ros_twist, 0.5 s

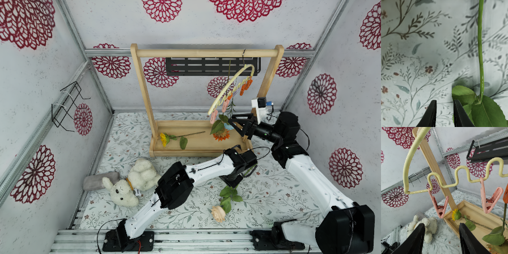R 351 -114 368, 49 87 -2, 80 -46 -40, 47. L 242 -123 56, 15 -4 -99, -73 -68 -9, 23. Camera -122 59 891, 64 -1 -77, -1 -100 0

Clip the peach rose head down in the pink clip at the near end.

right_twist: {linear: {x: 0.000, y: 0.000, z: 0.000}, angular: {x: 0.00, y: 0.00, z: 0.00}}
right_gripper: {position: 0.047}
left_twist: {linear: {x: -0.027, y: -0.044, z: 0.009}, angular: {x: -0.05, y: 0.06, z: 0.08}}
left_gripper: {position: 0.022}
